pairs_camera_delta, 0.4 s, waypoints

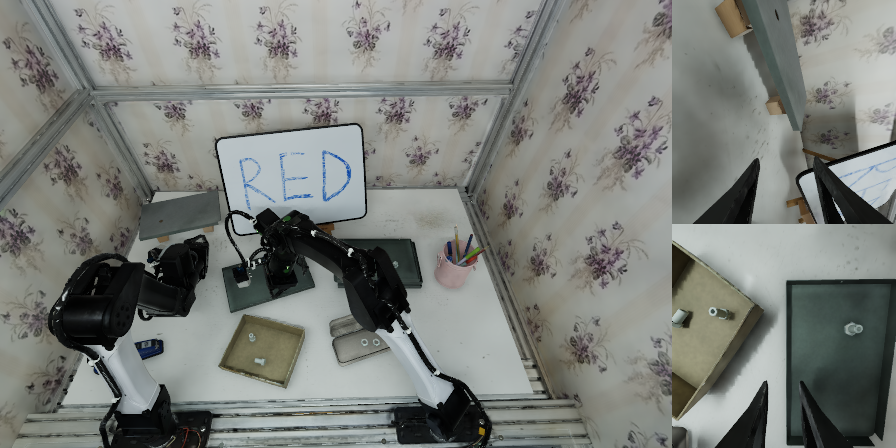R -168 173 900, -35 71 61, -36 -70 62, 28. L -389 62 983, -9 -49 87, 22 -86 -46, 50. Camera 863, 0 -65 -76

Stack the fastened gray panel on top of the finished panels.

R: position x=+0 y=+0 z=+0 rotation rx=+0.1 ry=-0.1 rz=+0.0 grip=+1 | L: position x=-38 y=-21 z=+2 rotation rx=+17.6 ry=-0.7 rz=-14.3 grip=-1
